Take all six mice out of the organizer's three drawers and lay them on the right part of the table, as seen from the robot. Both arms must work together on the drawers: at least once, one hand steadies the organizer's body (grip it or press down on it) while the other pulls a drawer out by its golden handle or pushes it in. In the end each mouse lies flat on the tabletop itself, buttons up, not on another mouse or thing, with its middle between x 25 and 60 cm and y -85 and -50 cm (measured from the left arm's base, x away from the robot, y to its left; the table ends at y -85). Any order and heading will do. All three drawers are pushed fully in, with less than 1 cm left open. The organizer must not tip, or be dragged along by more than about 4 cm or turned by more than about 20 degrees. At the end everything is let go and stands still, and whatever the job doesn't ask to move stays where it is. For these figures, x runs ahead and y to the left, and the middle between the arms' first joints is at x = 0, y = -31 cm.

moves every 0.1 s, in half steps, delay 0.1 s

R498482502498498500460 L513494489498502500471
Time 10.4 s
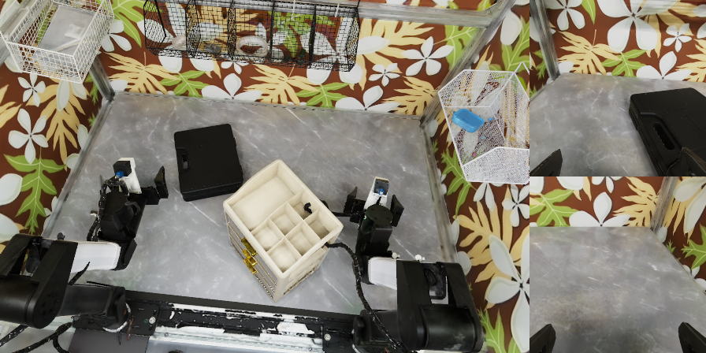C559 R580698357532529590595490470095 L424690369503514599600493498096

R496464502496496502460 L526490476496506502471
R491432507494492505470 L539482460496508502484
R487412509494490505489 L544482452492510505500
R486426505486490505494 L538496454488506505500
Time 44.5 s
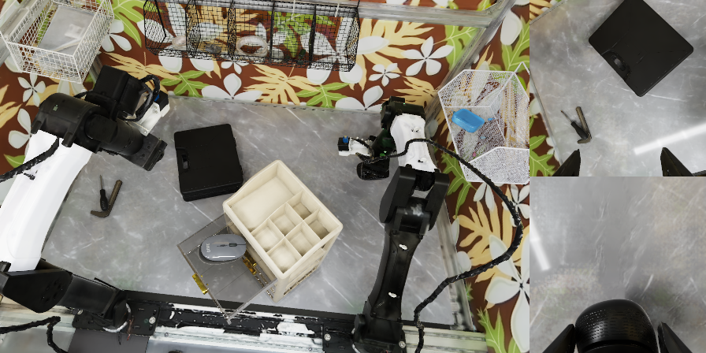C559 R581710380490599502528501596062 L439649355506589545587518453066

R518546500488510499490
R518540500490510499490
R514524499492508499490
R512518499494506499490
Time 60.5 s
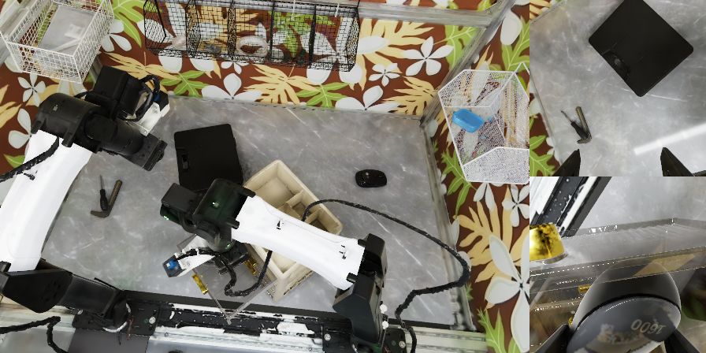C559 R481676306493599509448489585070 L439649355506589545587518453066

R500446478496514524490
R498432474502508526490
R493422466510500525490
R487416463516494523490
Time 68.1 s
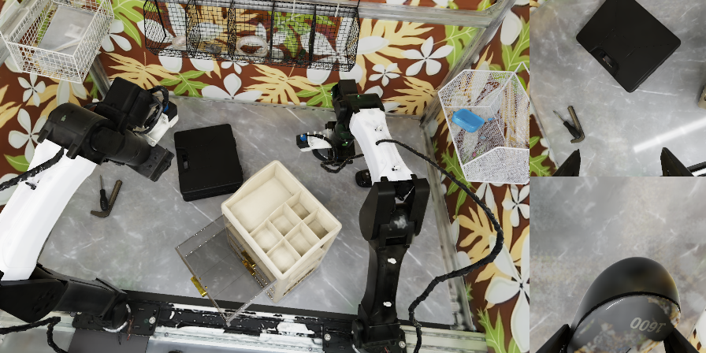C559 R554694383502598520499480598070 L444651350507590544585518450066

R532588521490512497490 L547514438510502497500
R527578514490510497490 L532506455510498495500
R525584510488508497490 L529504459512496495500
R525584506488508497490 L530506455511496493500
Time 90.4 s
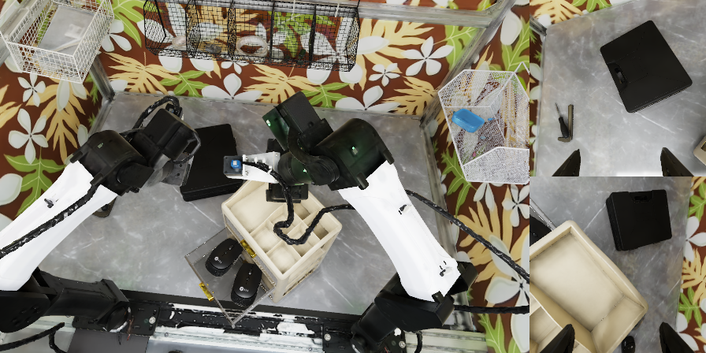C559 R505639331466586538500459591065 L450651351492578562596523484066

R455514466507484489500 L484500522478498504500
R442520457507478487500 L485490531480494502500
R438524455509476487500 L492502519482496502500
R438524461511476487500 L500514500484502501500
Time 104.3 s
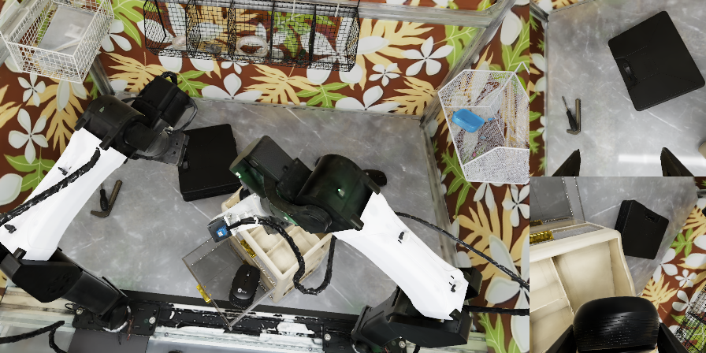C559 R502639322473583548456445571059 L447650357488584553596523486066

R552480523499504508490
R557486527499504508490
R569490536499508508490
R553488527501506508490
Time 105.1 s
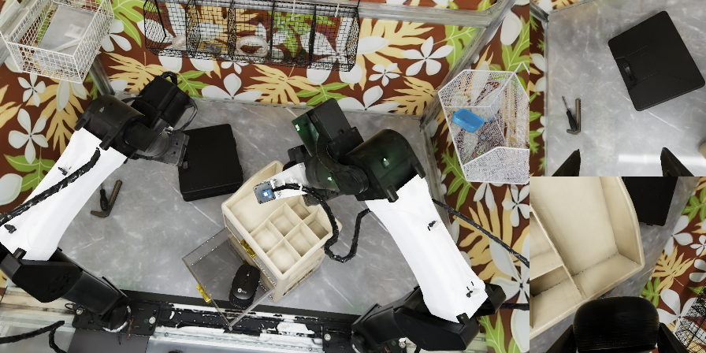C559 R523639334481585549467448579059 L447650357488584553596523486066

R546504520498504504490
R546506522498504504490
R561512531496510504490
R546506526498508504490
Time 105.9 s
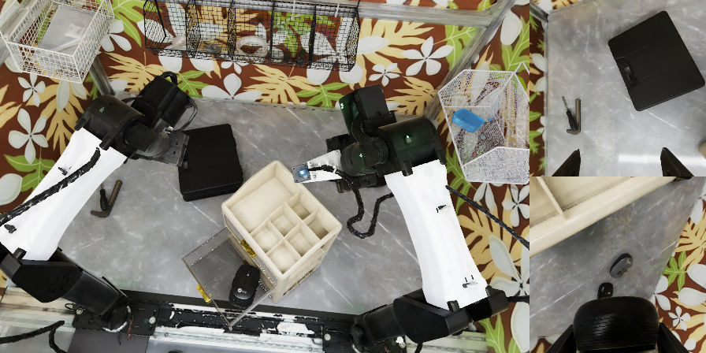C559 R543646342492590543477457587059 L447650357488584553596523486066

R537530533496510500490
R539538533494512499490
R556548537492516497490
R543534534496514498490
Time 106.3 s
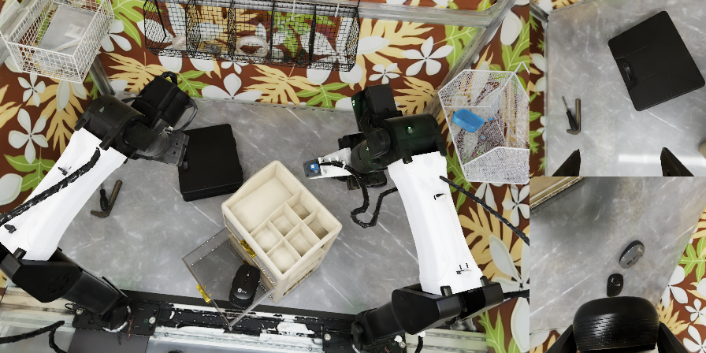C559 R551653345498593537483463591059 L447650357488584553596523486066

R541538532496514496490
R543542530495516494490
R555556531493520493490
R545544528495516492490
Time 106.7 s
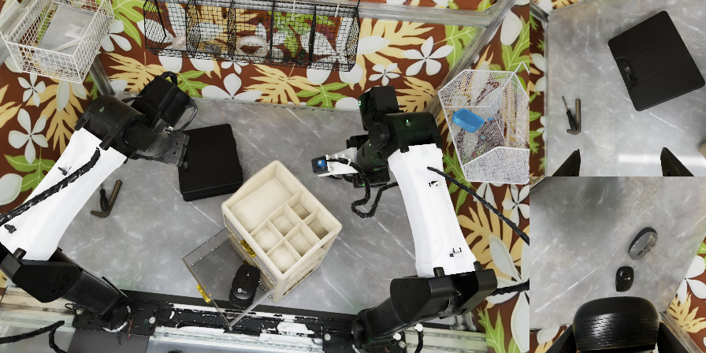C559 R558660349504595531489469595059 L447650357488584553596523486066

R543548528497518492490
R543550528497520492490
R552564525495524490490
R542550524497522492490
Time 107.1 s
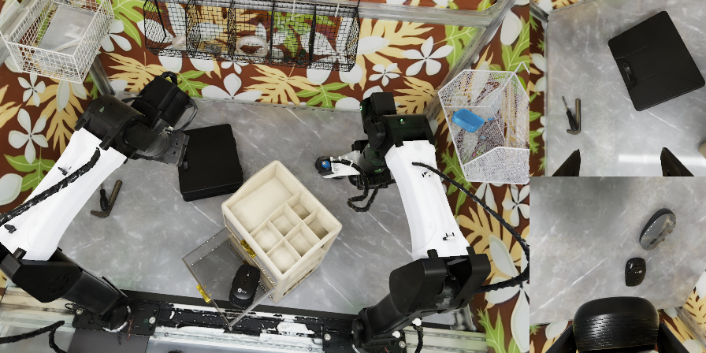C559 R564669351511596525495476597059 L447650357488584553596523486066

R540552523497522490490
R540554525499522490490
R550568522495526488490
R542556518495522490490
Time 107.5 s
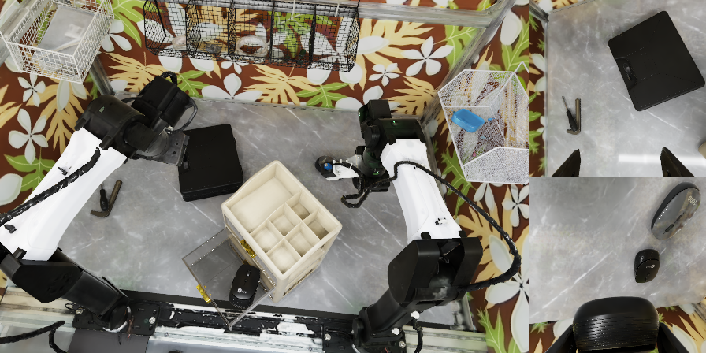C559 R570679353519596518502481598059 L447650357488584553596523486066

R540556519497522490490
R540558519497522488490
R546572516495526486490
R539558513495522490490
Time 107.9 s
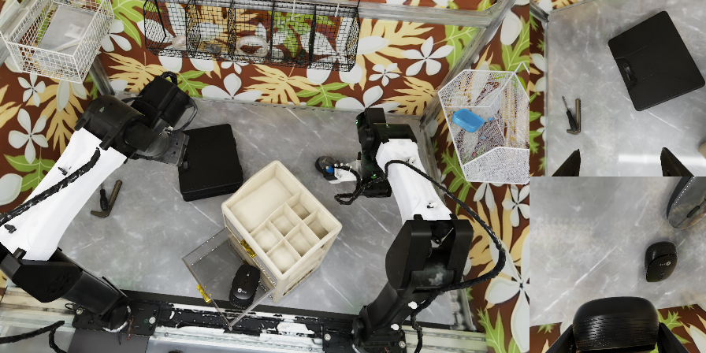C559 R575689355526596512510485598059 L447650357488584553596523486066

R537560511497520490490
R537562513497520490490
R541576510495522488490
R535564509495518492490
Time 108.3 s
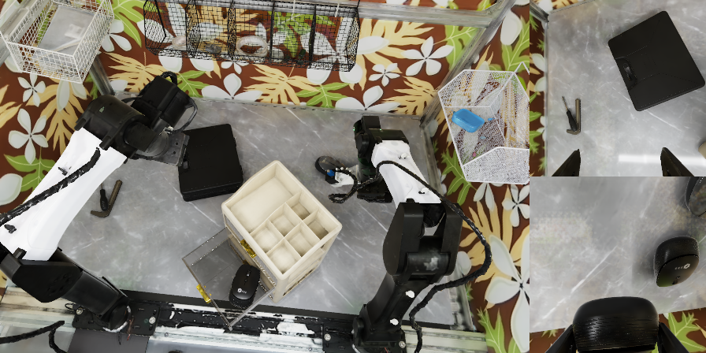C559 R579700356532595505517488598059 L447650357488584553596523486066

R531558507497516492490
R527548508501514494490
R525550508499512494490
R522550502498512496490
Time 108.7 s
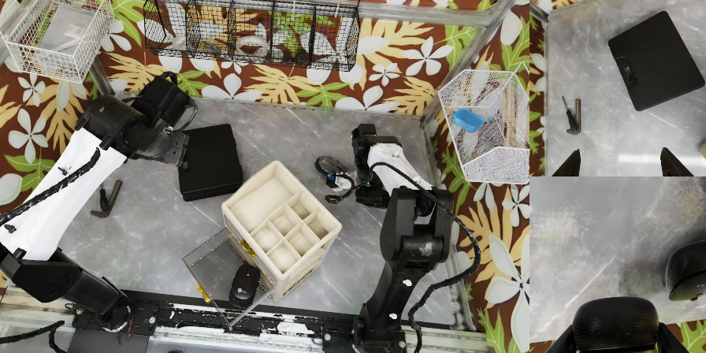C559 R582709357535594501523491597059 L447650357488584553596523486066

R520542502498510496490
R516526501500510498490
R514520501502508498490
R514520499500506498490
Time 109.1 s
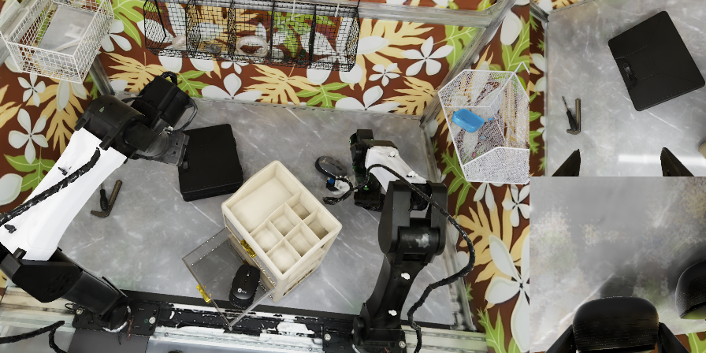C559 R584715358537593499525492596059 L447650357488584553596523486066

R514524497500506498490
R514526495498506498490
R514526495498506498490
R514526495498506498490
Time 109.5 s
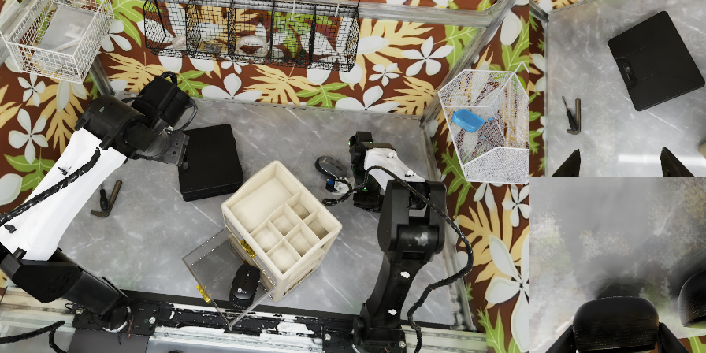C559 R584718358537593499525491596059 L447650357488584553596523486066

R512520495498506498490
R512514495498506500490
R512508495500506500490
R512506495
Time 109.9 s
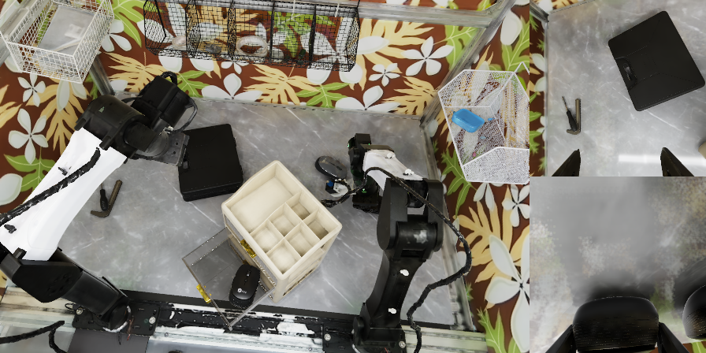C559 R584720358537593498526491596059 L447650357488584553596523486066

R509506493
R509504493498506500522
R508504495498504500522
R506504495498502500520
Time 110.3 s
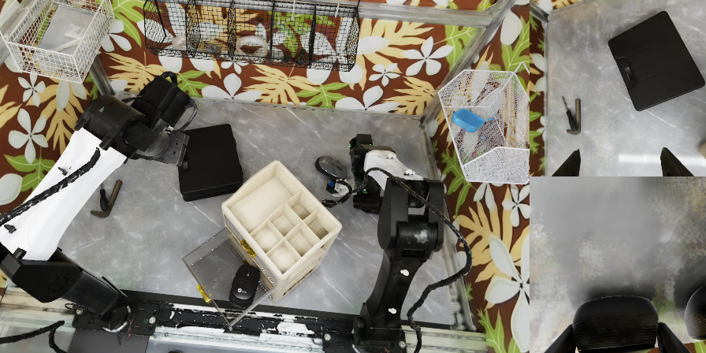C559 R585720358538593498527491596070 L447650357488584553596523486066

R502504496
R500502498
hold
hold
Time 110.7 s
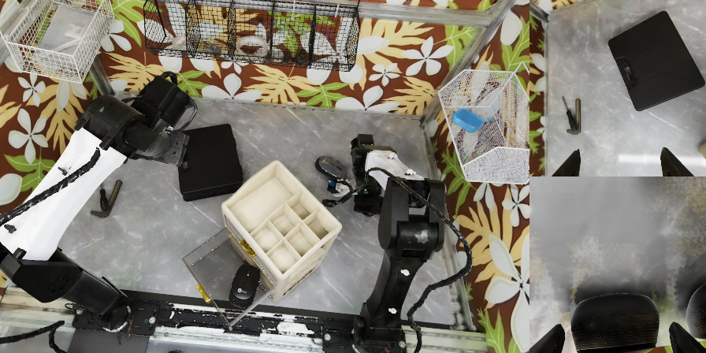C559 R586720358538593498528491596080 L447650357488584553596523486066

hold
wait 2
R496472498
R494446499502498502500
R484408497506494503500
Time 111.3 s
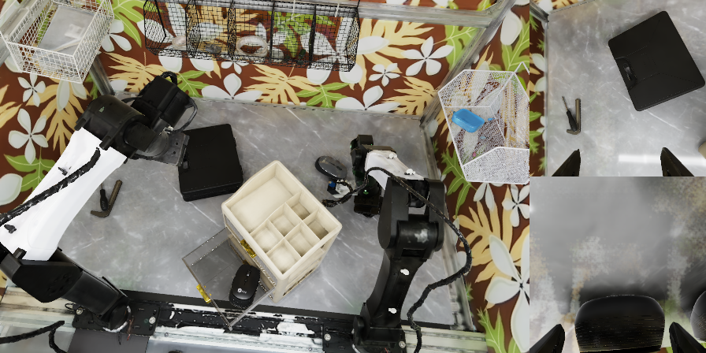C559 R586720357538593496528493596080 L447650357488584553596523486066

R474376498512490505500
R457348496521484508500
R443338493523478512500
R430344486522472516500
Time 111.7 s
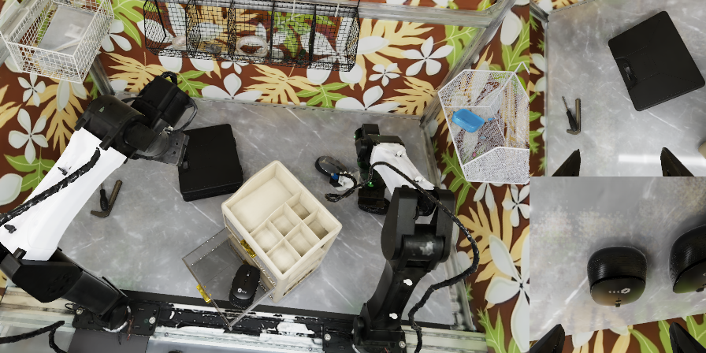C559 R584705357537593502526488596080 L447650357488584553596523486066

R426352482520470518500
R424360477520468518500
R419362473520466518500
R415362469522464520500
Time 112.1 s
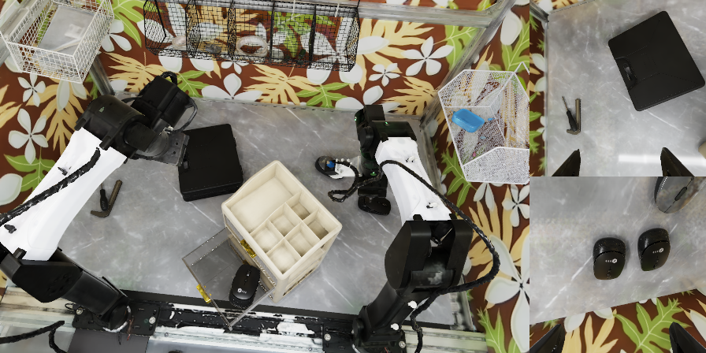C559 R574683356529594517514479597080 L447650357488584553596523486066

R411364470522464522500
R406368464524464522500
R402374461526462522500
R396382455528462522500
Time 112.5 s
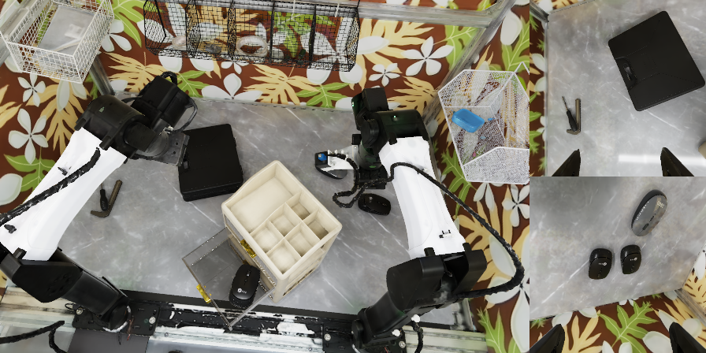C559 R562663352518594530501469595080 L447650357488584553596523486066

R391384453530462523500
R387392448530462523500
R383400444530464523500
R395420443524470522500
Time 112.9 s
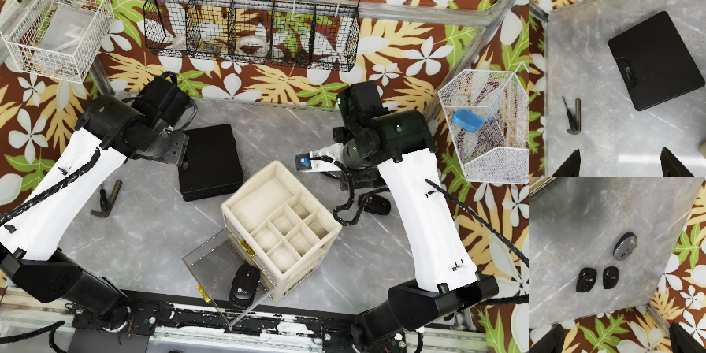C559 R545648346503590544485457589080 L447650357488584553596523486066

R407436446520476522500
R419446451518480520500
R443456465516488517500
R443458465514488517500
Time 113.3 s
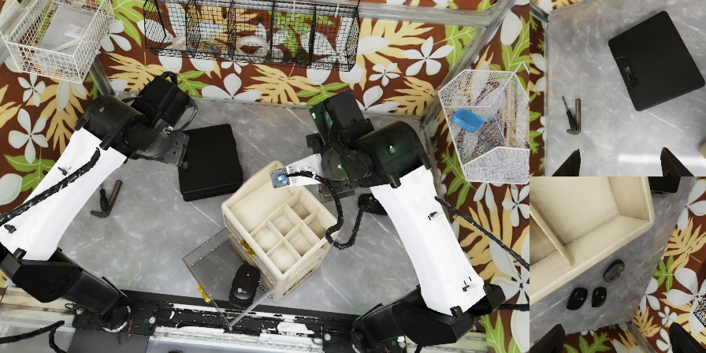C559 R530641338490587549474450583080 L447650357488584553596523486066

R440460459514488517500
R427460450514486517500
R444464461514490517500
R450468462511492515500
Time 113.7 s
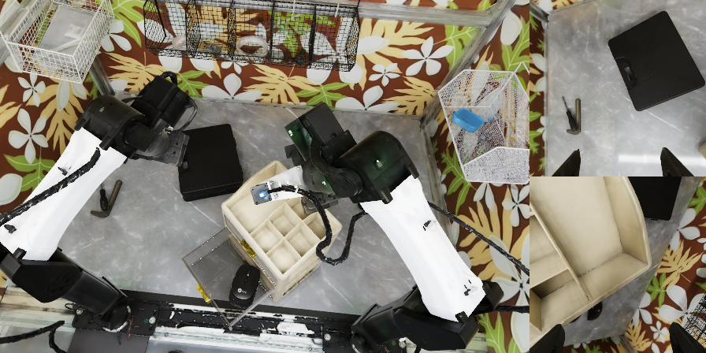C559 R519640331483586548468449580080 L447650357488584553596523486066

R448472458509492515500
R433476448509488515500
R448478458507492515500
R452488462503494514500
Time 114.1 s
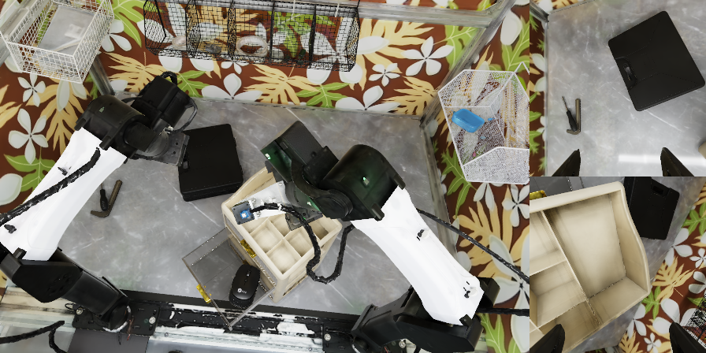C559 R511640323477585547463447577080 L447650357488584553596523486066

R448496458501494512500
R435506448499490508500
R446506459499492508500
R450516462497494506500
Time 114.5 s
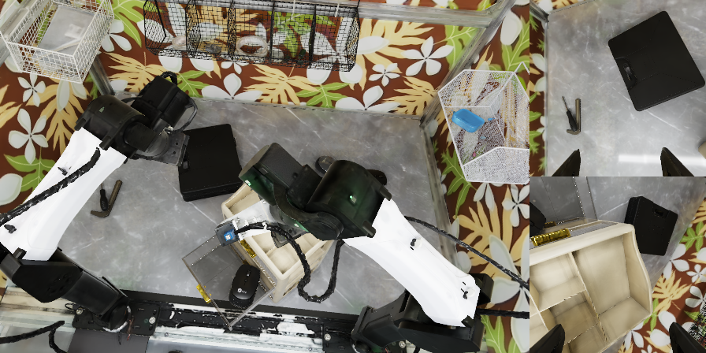C559 R503640315473585545459448575080 L447650357488584553596523486066

R450522456494494505500
R439526445492490503500
R448518458494492505500
R458530462490494501500
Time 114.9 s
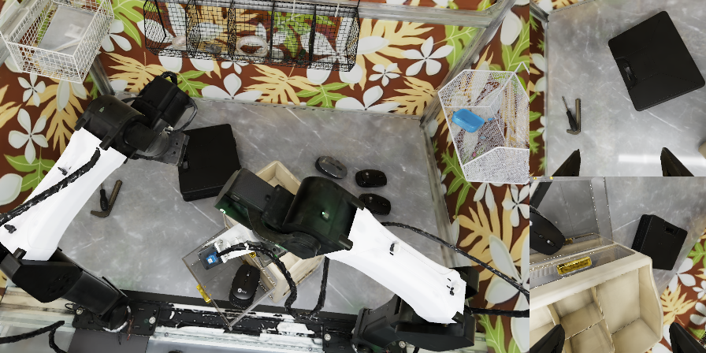C559 R496645308474588540453452575080 L447650357488584553596523486066

R464540457488492497500
R457550448484488495500
R461566445481484488500
R469574449478484484500
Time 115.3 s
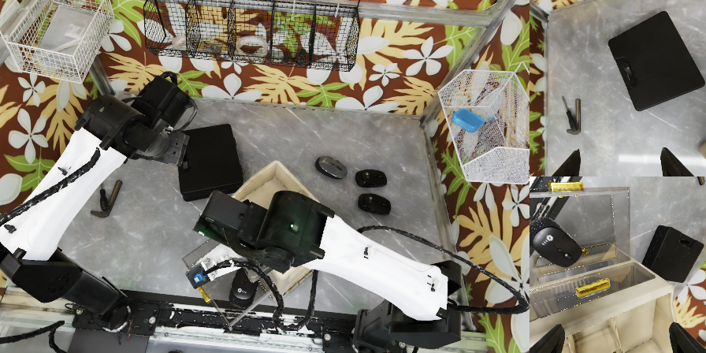C559 R492653302479592533447460575080 L447650357488584553596523486066

R476558460481486488500
R485558463481484486500
R491554467482482483500
R495550470484482483500
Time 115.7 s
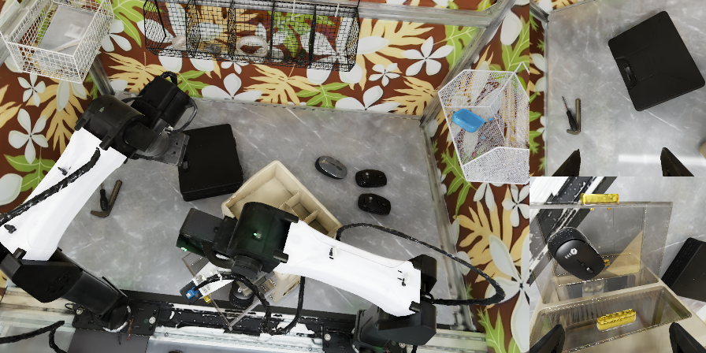C559 R491664298489596524439474575080 L447650357488584553596523486066

R496546472484482483500
R498538476487482487500
R498534478489484489500
R500528480491486491500
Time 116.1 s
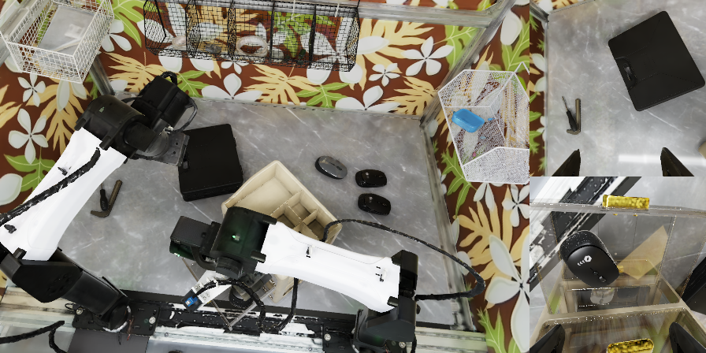C559 R491671296497598518433485573080 L447650357488584553596523486066

R498524482491486493500
R498522482491488493500
R498520482491488493500
R500520482491488493500
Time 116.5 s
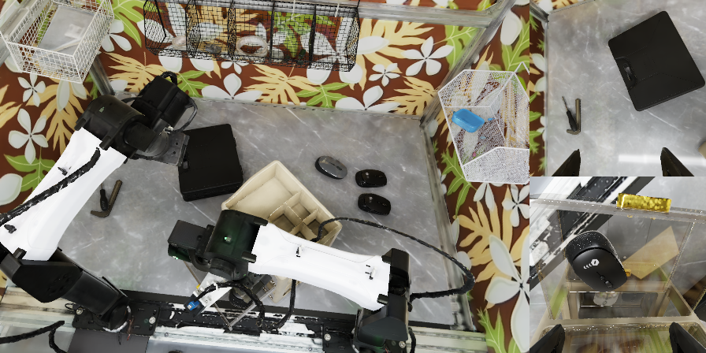C559 R491675295502599515430491571080 L447650357488584553596523486066

R502520482491488493500
R502516482493490495500
R501510484494492497500
R499506484494492501500
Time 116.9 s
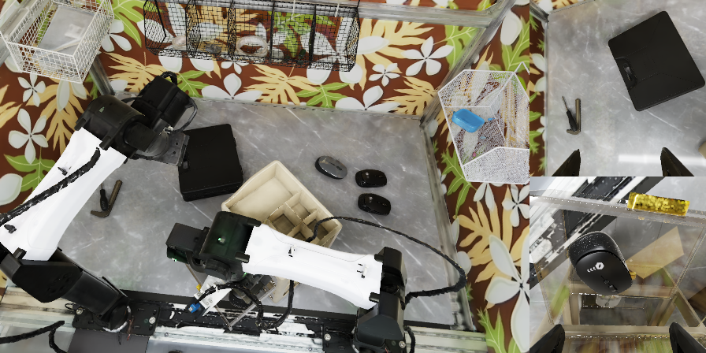C559 R492678295506599514428495569080 L447650357488584553596523486066

R497504486496492500500
R497502486496494500500
R497500486496494502500
R497500488496496502500
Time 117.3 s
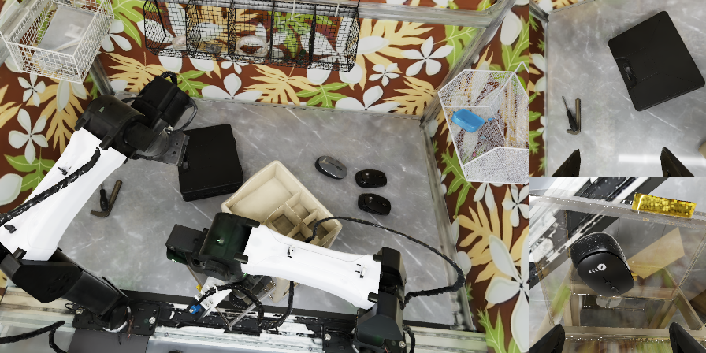C559 R492678294507599513427496568080 L447650357488584553596523486066

R497500492
R498498496
R498498498
hold
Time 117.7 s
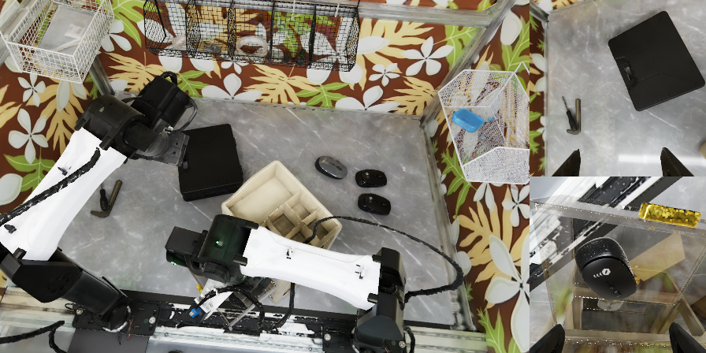C559 R492678293507599512426497567080 L447650357488584553596523486066

hold
R498496500
R498496500
R500496500
